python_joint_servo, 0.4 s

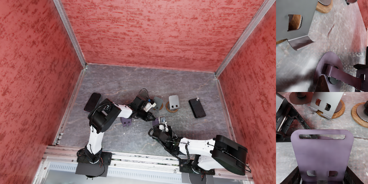R joints 67 81 25 4 40 40, 213 -84 42, 77 16 -61, 22 -97 2, 58. L joints -37 116 55 10 42 -19, 276 -45 16, -3 -82 -57, -55 -47 69, 0. Camera -119 45 961, 54 3 -84, 8 -100 1
right.servo_j([1.172, 1.420, 0.428, 0.066, 0.694, 0.702])
right.gripper.move(0.058)
left.servo_j([-0.641, 2.019, 0.955, 0.178, 0.741, -0.324])
left.gripper.move(0.000)

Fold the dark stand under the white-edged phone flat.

right.servo_j([1.031, 1.449, 0.652, -0.439, 0.351, 0.706])
right.gripper.move(0.045)
left.servo_j([-0.642, 2.034, 0.953, 0.139, 0.725, -0.323])
